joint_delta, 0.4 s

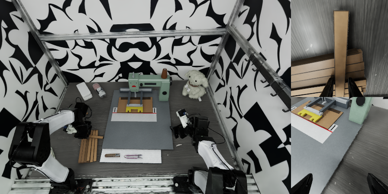R joints -8 61 22 -2 -29 -22, 295 -261 105, 71 39 -59, 48 -88 0, 89. L joints -4 95 54 -46 0 -89, 272 281 33, 1 -1 -100, 99 -11 1, 22. Camera -132 -77 875, 64 0 -77, -2 -100 -2

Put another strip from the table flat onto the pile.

R500500500500500500501 L500502497493499500487
